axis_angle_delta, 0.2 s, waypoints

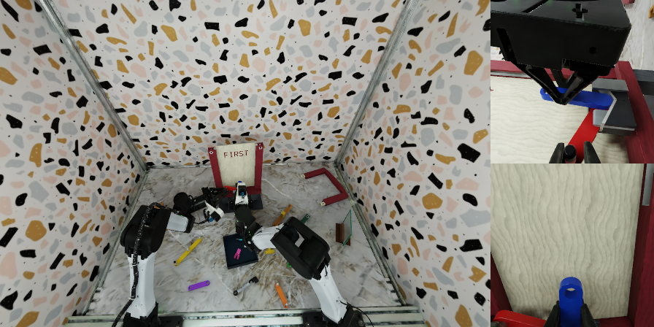R 461 1 173, 100 5 6, 6 -99 -8, 16. L 457 69 153, 37 -92 11, -1 -12 -99, 15. Camera -43 -27 865, 68 0 -73, -2 -100 -2

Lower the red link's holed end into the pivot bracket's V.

right position: 0.3 -1.5 -0.4; rotation: 0.99 0.10 0.06 18.6; gripper: 0.1
left position: 0.0 0.0 0.0; rotation: 0.20 0.98 0.04 0.1
